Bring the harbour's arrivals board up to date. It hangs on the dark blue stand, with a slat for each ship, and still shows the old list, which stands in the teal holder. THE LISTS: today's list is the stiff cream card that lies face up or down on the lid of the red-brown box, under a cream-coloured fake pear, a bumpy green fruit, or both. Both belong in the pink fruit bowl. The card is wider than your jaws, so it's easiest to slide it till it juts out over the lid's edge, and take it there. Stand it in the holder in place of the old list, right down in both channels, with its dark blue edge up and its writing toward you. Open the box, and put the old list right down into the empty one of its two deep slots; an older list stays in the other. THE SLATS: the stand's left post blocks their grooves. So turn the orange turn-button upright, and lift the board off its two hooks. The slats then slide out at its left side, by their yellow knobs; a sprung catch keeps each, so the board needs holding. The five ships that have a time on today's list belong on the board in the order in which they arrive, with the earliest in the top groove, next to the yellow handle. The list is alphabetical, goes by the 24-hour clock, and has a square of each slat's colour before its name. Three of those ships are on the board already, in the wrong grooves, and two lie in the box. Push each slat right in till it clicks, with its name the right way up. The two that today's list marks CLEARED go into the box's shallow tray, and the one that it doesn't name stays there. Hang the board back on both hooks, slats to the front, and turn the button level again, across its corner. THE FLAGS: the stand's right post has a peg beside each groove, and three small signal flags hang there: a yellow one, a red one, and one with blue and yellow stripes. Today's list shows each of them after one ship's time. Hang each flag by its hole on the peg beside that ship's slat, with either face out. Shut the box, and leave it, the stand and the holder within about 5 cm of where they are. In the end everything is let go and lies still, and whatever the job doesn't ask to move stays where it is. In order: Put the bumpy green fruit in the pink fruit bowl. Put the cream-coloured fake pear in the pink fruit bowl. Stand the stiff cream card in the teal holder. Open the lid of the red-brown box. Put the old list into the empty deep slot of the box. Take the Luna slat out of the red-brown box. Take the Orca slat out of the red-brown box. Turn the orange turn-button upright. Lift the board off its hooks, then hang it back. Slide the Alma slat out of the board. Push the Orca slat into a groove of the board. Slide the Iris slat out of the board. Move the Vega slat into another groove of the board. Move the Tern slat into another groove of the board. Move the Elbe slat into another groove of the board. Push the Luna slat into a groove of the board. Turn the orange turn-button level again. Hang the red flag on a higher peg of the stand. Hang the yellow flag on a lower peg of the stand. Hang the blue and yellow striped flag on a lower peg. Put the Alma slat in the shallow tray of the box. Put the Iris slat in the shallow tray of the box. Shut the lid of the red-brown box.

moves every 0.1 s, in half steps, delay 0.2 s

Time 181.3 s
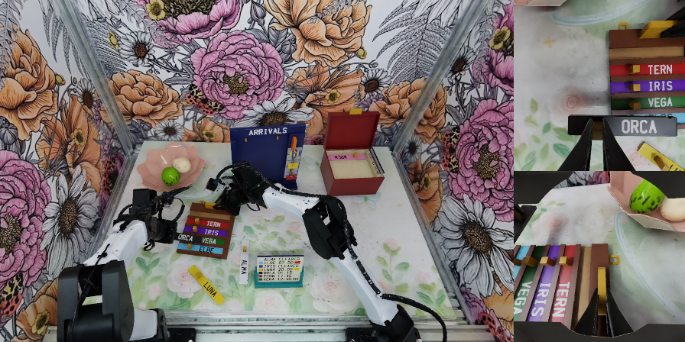C550 R469717393423563510513501599010 L431710363508590543598499482011

R502504499 L405492604510458502490
R502504499 L423506586507464502490
R502504499 L457528563507476502490
R502504499 L476542555505486503490
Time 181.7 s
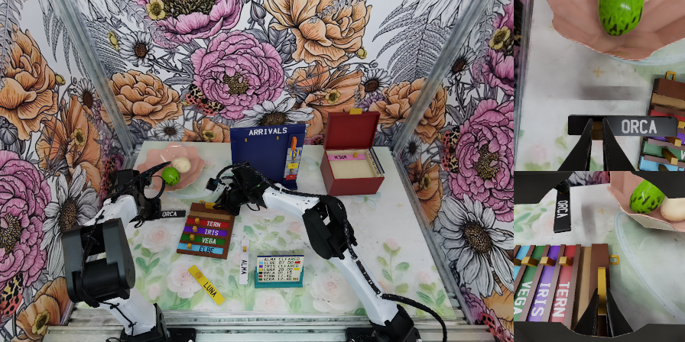C550 R469717393423563510513501599010 L415710380498589546600499505011

R502504499 L487538534507492502490
R502504499 L495532522507494502490
R502504499 L501520510507496502490
R502504499 L507520502504496502490
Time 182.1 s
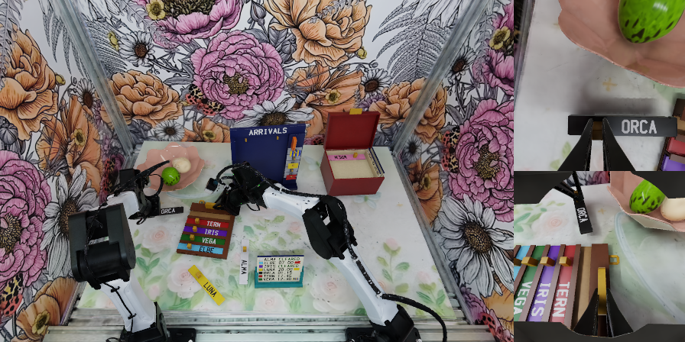C550 R469717393423563510513501599010 L412717385496589546599499512011

R502504499 L508516501
R502504499 L511510501
R502504499 L508504506
R502504499 L505498509
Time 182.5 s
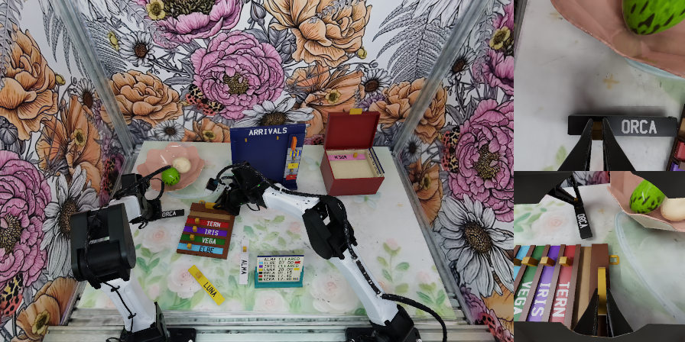C550 R469717393423563510513501599010 L412721383495589546599499513011

R502504499 L500494513505498503490
R502504499 L499494511
R502504499 L501494510
R502504499 L502494509
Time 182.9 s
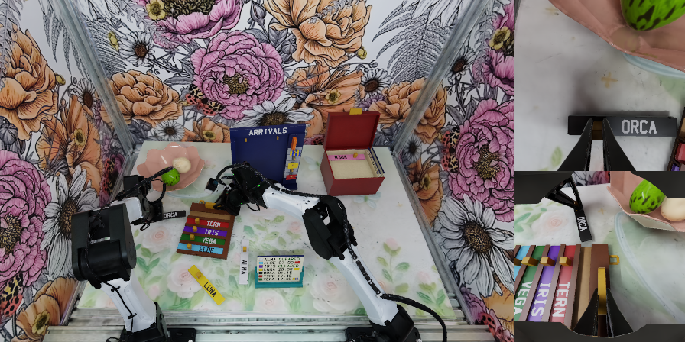C550 R469717393423563510513501599010 L413722383495588546599499513011

R502504499 L501494507
R502504499 L500496506
R502504499 L498496504
R502504499 L498496504
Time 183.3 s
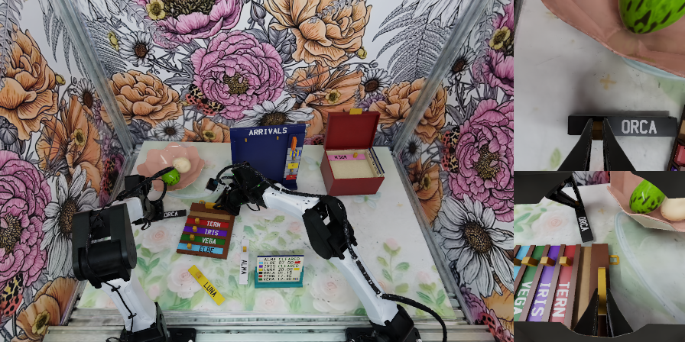C550 R469717393423563510513501599010 L414721384494588547599499514011

R502504499
R502504499
R502504499
R502504499
R502504499
R502504499
R502504499 L504498502
R502504499 L508498501
R502504499 L513498500
R502504499 L514498498
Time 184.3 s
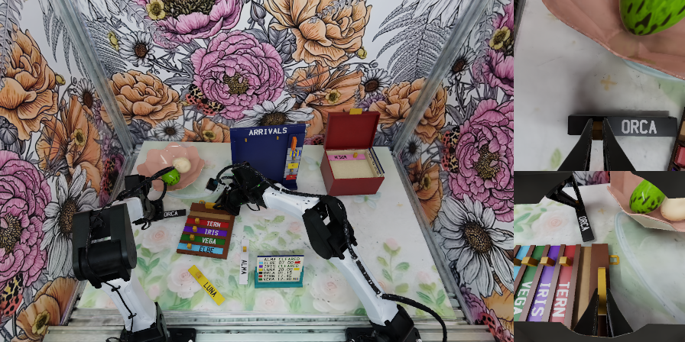C550 R469717393423563510513501599010 L414721384494588548599500514011

R502504499 L512498495500500500490
R502504499 L510498494500502500490
R502504499 L505498493500504500490
R502504499 L501498492500508500490
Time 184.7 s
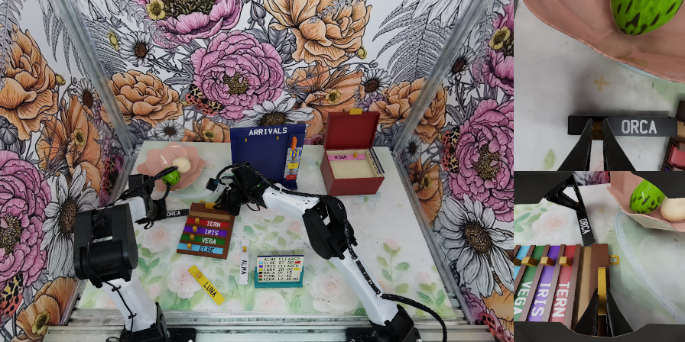C550 R469717393423563510513501599010 L416721385494588548599500513011

R502504499 L499498490500512500490
R502504499 L499498490500516500490
R502504499 L508498494500518500490
R502504499 L512496498499520498490
